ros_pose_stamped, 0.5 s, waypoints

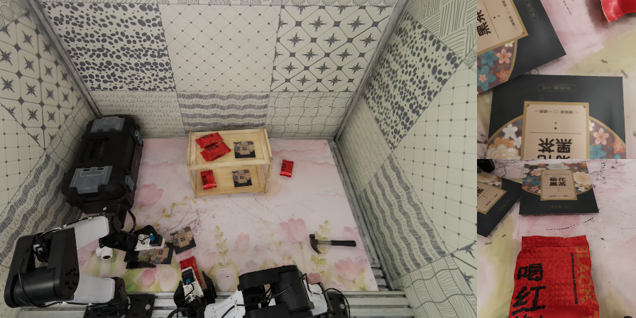R 71 85 20, 81 31 -50, 36 -93 1, 75. L 166 234 13, -3 -59 -80, -100 4 1, 92. Camera -104 -49 882, 63 -2 -78, -1 -100 2
right_pose: {position: {x: 0.0711, y: 0.0854, z: 0.0201}, orientation: {x: -0.850, y: -0.162, z: -0.493, w: 0.090}}
right_gripper: {position: 0.0752}
left_pose: {position: {x: 0.1659, y: 0.2339, z: 0.0133}, orientation: {x: 0.660, y: -0.683, z: 0.215, w: 0.227}}
left_gripper: {position: 0.0921}

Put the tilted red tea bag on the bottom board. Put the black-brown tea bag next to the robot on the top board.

right_pose: {position: {x: 0.0711, y: 0.0894, z: 0.0141}, orientation: {x: -0.854, y: -0.164, z: -0.485, w: 0.089}}
right_gripper: {position: 0.0518}
left_pose: {position: {x: 0.1651, y: 0.2321, z: 0.0070}, orientation: {x: 0.655, y: -0.686, z: 0.214, w: 0.231}}
left_gripper: {position: 0.0757}
